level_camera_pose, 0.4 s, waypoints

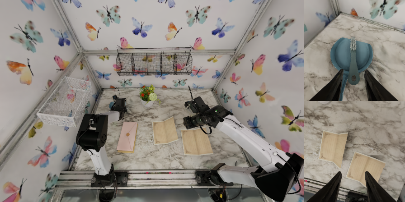R 229 605 323, -10 93 36, 96 -1 28, 52. L -270 735 526, -33 65 69, 91 1 42, 45. Camera 796, 0 77 63, 100 0 0
R557651331490593536596499528052 L432684382467565569591501542045

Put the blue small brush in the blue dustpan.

R557651331490593536596499528053 L432685378466568565590503544046
